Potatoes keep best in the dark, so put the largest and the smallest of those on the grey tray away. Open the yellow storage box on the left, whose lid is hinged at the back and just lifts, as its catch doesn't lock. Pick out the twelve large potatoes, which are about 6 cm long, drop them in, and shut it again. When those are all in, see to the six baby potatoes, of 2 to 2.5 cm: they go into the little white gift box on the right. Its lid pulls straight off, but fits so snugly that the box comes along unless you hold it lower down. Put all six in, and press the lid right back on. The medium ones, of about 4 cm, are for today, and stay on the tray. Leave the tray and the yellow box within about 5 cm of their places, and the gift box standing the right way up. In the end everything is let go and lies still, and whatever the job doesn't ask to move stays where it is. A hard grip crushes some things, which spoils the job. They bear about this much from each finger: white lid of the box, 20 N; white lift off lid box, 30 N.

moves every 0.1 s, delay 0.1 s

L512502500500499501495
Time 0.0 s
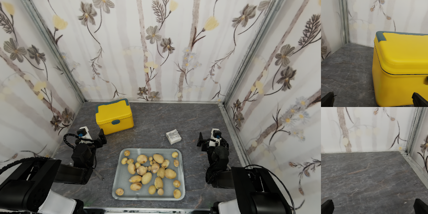C547 R574668355511514598599498489095 L408668358478512597597490523095

L524504501499497502495
L534507502499495503490
L532506504500492504490
L528504508502489504490
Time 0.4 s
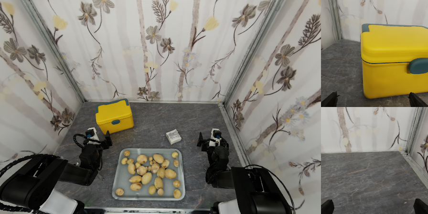C547 R574668355511514598599498489095 L419672358481515597598493520084

L525501510503487504490
L513497508504488502490
L509497506504489502490
L508498505503490501490
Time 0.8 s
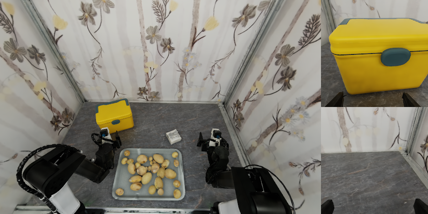C547 R574668355511514598599498489095 L430674360476515596597498524069

L512501506502491502490
L512500506502493501490
L507502504501493501490
L505503503500493501490
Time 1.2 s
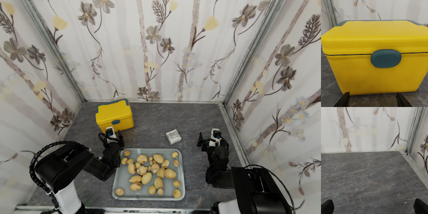C547 R574668355511514598599498489095 L435675362471512595596500529054

L506504503500494501490
L506504503500495501490
L505505502500496501490
L505505502500496501490
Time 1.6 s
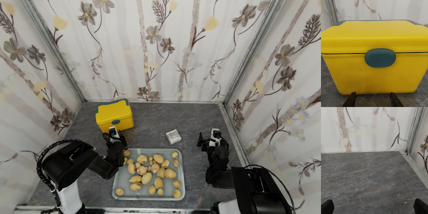C547 R574668355511514598599498489095 L438675363468511594595501532037

L506504503500496501490
L504502503500497501490
L501501502500497500490
L499502501499497501490
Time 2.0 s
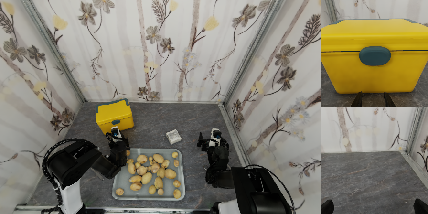C547 R574668355511514598599498489095 L440676363467511594594501533024

L499502501499498501492
hold
hold
hold
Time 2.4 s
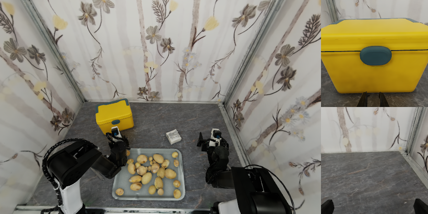C547 R574668355511514598599498489095 L439676363466511593594502534014

hold
L500502499
hold
hold
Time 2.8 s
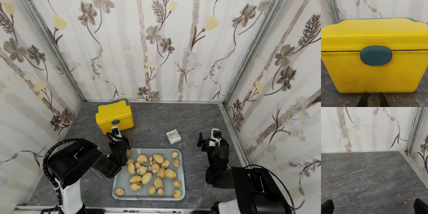C547 R574668355511514598599498489095 L439676363465511593594503535014

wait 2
L497502510500499499500
L494504519
L491506530
L488507534500499500500
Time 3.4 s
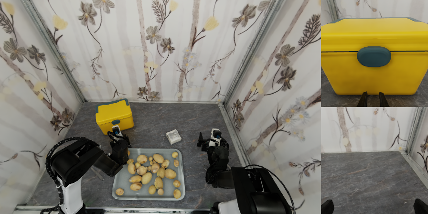C547 R574668355511514598599498489095 L439677367464511592593502536014

L491505529
L496503523
L498501516500503501500
L498501513
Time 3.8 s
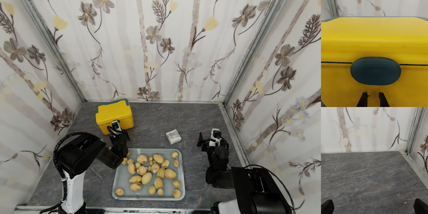C547 R574668355511514598599498489095 L436679376461511592592500539014

L498501509
L500499506
L501498504
L500498504
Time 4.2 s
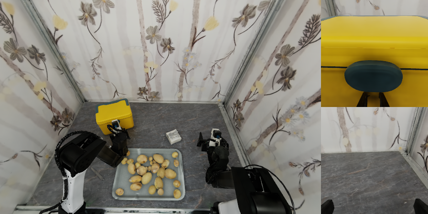C547 R574668355511514598599498489095 L435680377462511592592501538014

L500494503
L500489503
L500482503
L500473503
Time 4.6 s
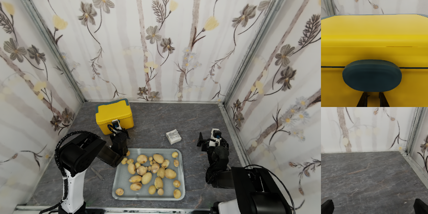C547 R574668355511514598599498489095 L436680377462513592593503537014

L500459503
L500451503
L497448506500501499500
L496444511498500498500
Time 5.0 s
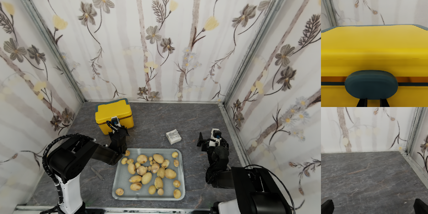C547 R574668355511514598599498489095 L436670378463513592593503537014

L492442519494500496500
L489443524491500495500
L485451528487501494500
L484461529484502494500
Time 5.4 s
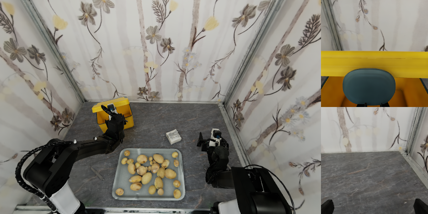C547 R574668355511514598599498489095 L434652385462516591592500539014

L484473528482502495500
L485480527482503495500
L486489528483503495500
L486499529482503496500
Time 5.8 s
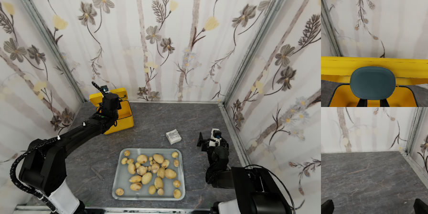C547 R574669355511514598599498489095 L429637397463528589592499539014

L486504529482502496500
L487505527484502496500
L491505518488502496500
L492508513489502497500
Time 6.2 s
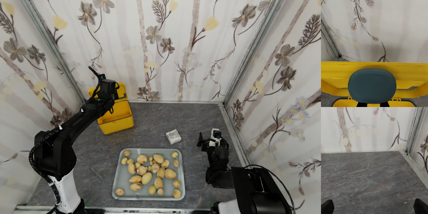C547 R574669355511514598599498489095 L424635410465542584592501538014

L494508512491501497500
L494506514493501497500
L493505511494501497500
L493505508496501498500
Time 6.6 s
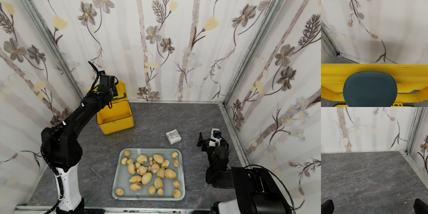C547 R574669355511514598599498489095 L422637414467548581593502537014

L494504506497500498500
L496503507
L496502508
L495502508
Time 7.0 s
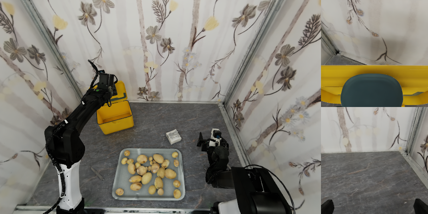C547 R574669355511514598599498489095 L421638417467551580593503537014

L494502507
L495500505
L497498503
L498497502
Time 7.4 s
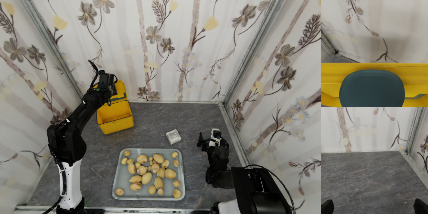C547 R574669355511514598599498489095 L420639418467552579593503537014

L498496502
L498497502
L498499501
hold
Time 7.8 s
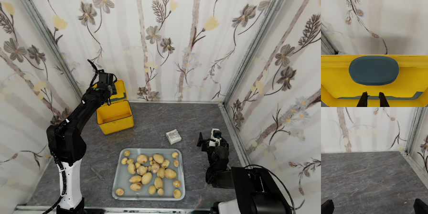C547 R574669355511514598599498489095 L420638418467551580593502537014

hold
hold
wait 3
L505500491498504501540
L509500482496509503540
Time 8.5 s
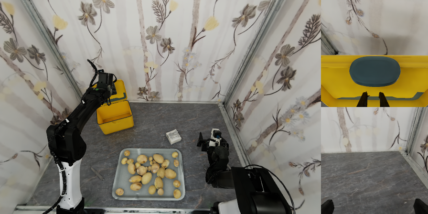C547 R574669355511514598599498489095 L420639418468551580593502537033

L515500469494514506533
L520489460495518507514
L525475458499520508507
L530470460500522508500
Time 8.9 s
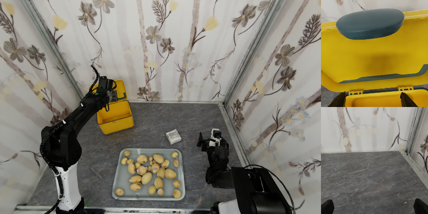C547 R574669355511514598599498489095 L422646408475560576597510524067

L534478462499523508500
L535487463497523508500
L535495463495523509500
L535497463495523509500
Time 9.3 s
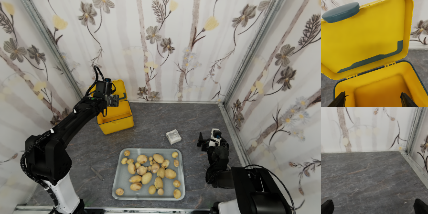C547 R574669355511514598599498489095 L432643397487561578598517503067

L536498462495523509500
L535499461494522509500
L535500461494522509500
L534501460493522509500
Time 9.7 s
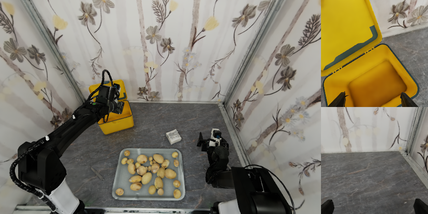C547 R574669355511514598599498489095 L441644389497565576596523483067

L533503458493522510500
L532503458492522510500
L532504457492522510500
L531505457492522509500
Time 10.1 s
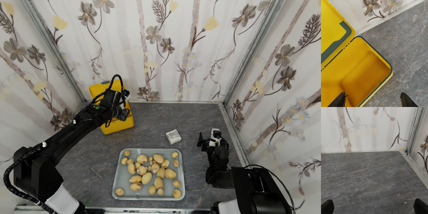C547 R574669355511514598599498489095 L452646379507570571588529462067

L530506456492521509500
L529506456492521509500
L529506456492521510500
L528506456492522510500
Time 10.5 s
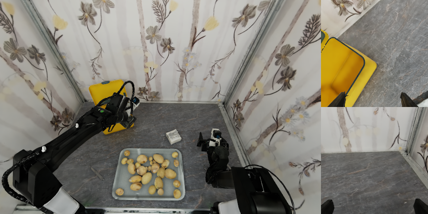C547 R574669355511514598599498489095 L463649369515577563575532443067

L527505456492521509500
L527503457492521509500
L527502458493521509500
L528500459493521508500
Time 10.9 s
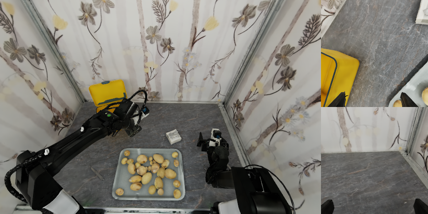C547 R574669355511514598599498489095 L474653356519584551556533424067

L529501460493521508500
L528504461492521509500
L528509461491521510500
L527512461490521510500
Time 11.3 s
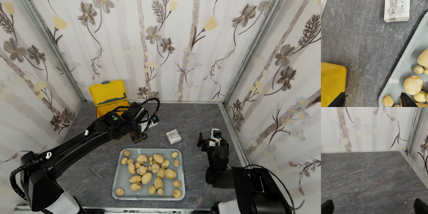C547 R574669355511514598599498489095 L483652347523587543540532414067

L526511460490521510500
L526509460490521510500
L526508459490521510500
L525509459490521510500
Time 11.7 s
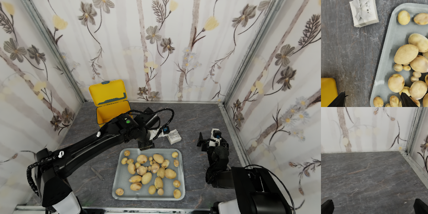C547 R574669355511514598599498489095 L493655337523592532519528406067

L523510458490521511500
L521510459490521511500
L512507468492515509500
L508506471492514508500
